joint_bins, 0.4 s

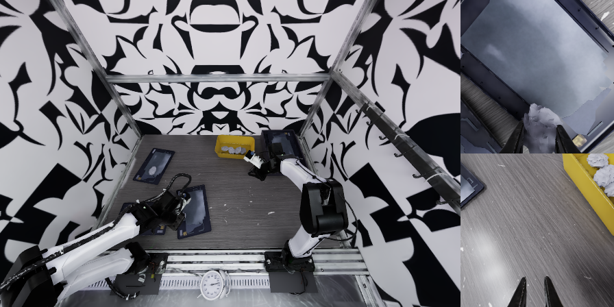R joints 6 100 68 -35 -34 -44, 377 -171 100, 25 59 -76, 85 -51 -12, 20. L joints -40 61 31 -39 -3 -4, 172 173 44, 27 -17 -95, -56 -83 -1, 32. Camera -49 -55 801, 62 -1 -78, -1 -100 1

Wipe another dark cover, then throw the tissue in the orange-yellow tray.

128 128 128 128 128 128 55 166 172 154 142 142 164 0
